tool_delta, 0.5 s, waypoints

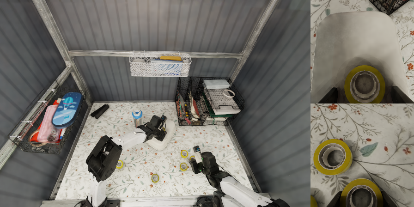R 263 857 287, -21 76 62, 95 0 32, 48. L 48 790 456, 37 78 50, 80 0 -60, 71. Camera 871, 1 74 67, 100 -2 0

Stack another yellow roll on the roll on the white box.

R536494478500499500455 L472520439500504500501
